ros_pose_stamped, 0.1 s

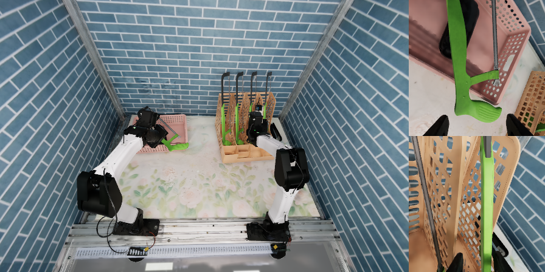R 547 -322 187, 78 -54 -31, -42 -82 38, 33. L 387 238 191, 59 -13 -80, 57 -63 52, 59. Camera -148 34 882, 63 -2 -78, 3 -100 5
right_pose: {position: {x: 0.5474, y: -0.3222, z: 0.1871}, orientation: {x: 0.805, y: -0.076, z: 0.514, w: 0.286}}
right_gripper: {position: 0.0330}
left_pose: {position: {x: 0.3870, y: 0.2376, z: 0.1905}, orientation: {x: 0.867, y: 0.384, z: 0.256, w: 0.188}}
left_gripper: {position: 0.0588}

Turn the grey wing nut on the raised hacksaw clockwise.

right_pose: {position: {x: 0.5616, y: -0.3292, z: 0.1981}, orientation: {x: 0.798, y: -0.075, z: 0.525, w: 0.285}}
right_gripper: {position: 0.0340}
left_pose: {position: {x: 0.3870, y: 0.2378, z: 0.1905}, orientation: {x: 0.867, y: 0.384, z: 0.256, w: 0.188}}
left_gripper: {position: 0.0595}
